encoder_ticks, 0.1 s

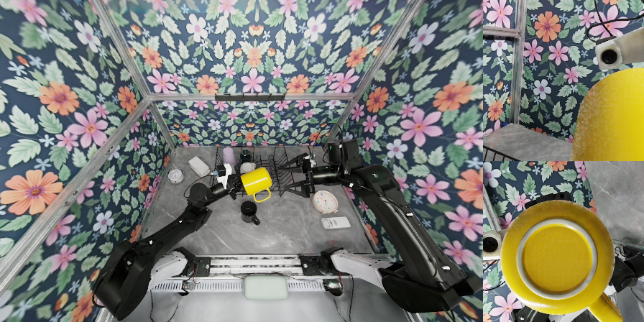R joints 18 71 87 -59 -55 65, 224 -88 370, 15 90 -40, -27 -36 -90, 94. L joints -29 69 32 55 35 -18, 269 42 319, 40 -89 23, -92 -38 12, 7. Camera -48 64 801, 63 0 -77, -1 -100 0
2252,2853,3039,1378,1421,2789,94,1714,2833,2411,2670,2443,1843,7

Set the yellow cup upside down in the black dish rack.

2252,2853,3039,1378,1421,2789,95,1715,2834,2410,2673,2441,1845,0
